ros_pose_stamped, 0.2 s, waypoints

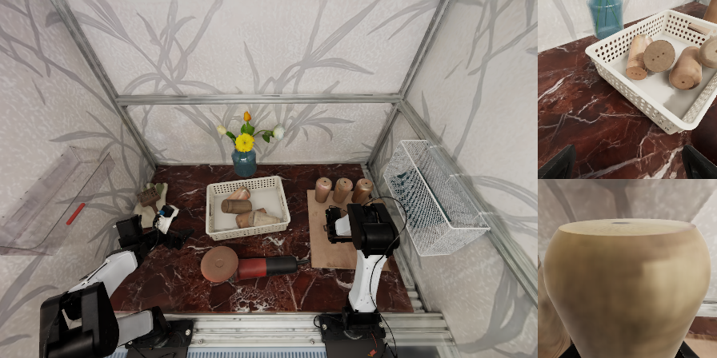R 294 -478 57, 1 -100 -9, -100 -1 -1, 58. L 329 274 127, 69 -55 -48, -62 -79 1, 95. Camera -91 -45 878, 64 -1 -76, -4 -100 -1
right_pose: {position: {x: 0.2945, y: -0.4781, z: 0.0570}, orientation: {x: 0.523, y: -0.523, z: 0.481, w: 0.470}}
right_gripper: {position: 0.0585}
left_pose: {position: {x: 0.3289, y: 0.2736, z: 0.1271}, orientation: {x: 0.814, y: -0.279, z: 0.480, w: 0.171}}
left_gripper: {position: 0.0946}

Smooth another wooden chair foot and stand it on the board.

right_pose: {position: {x: 0.2896, y: -0.4789, z: 0.0493}, orientation: {x: 0.526, y: -0.518, z: 0.478, w: 0.477}}
right_gripper: {position: 0.0185}
left_pose: {position: {x: 0.3288, y: 0.2736, z: 0.1271}, orientation: {x: 0.814, y: -0.279, z: 0.480, w: 0.171}}
left_gripper: {position: 0.0948}
